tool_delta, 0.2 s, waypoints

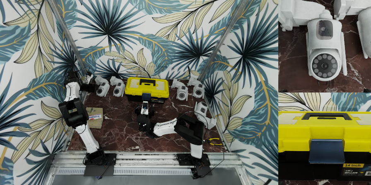R 48 723 451, 10 7 99, 99 0 -10, 87. L -378 724 621, 28 76 58, 95 -11 -31, 80. Camera 884, 0 79 62, 100 0 0

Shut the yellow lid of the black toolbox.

done
